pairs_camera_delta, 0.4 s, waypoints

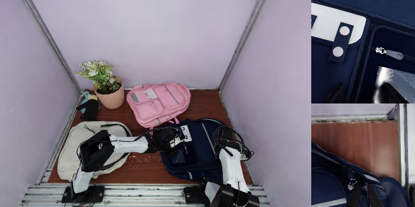R 372 310 774, 46 57 68, -1 77 -64, 10. L 111 259 862, 59 31 74, 38 70 -60, 57. Camera 876, -1 -64 -77

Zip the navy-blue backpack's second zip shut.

R: position x=+16 y=-5 z=+11 rotation rx=-0.8 ry=-5.2 rz=-5.4 grip=-10 | L: position x=-15 y=+23 z=+14 rotation rx=-1.9 ry=-3.1 rz=+3.0 grip=-1
